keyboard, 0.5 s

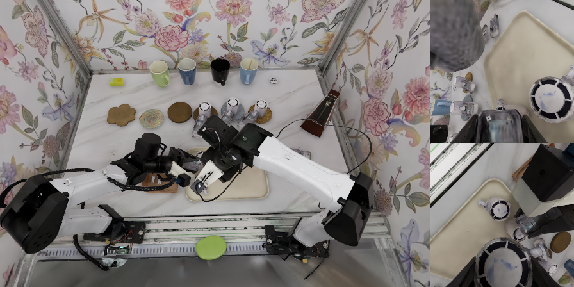R -7 688 310, -33 93 14, -71 -34 61, 53. L -70 770 361, 87 46 20, -25 74 -63, 43. Camera 878, 0 87 50, 100 0 0

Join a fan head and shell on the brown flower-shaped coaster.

R> a5 f21 s2 i3 q4 l3 x41 L> a2 f1 w1 x43
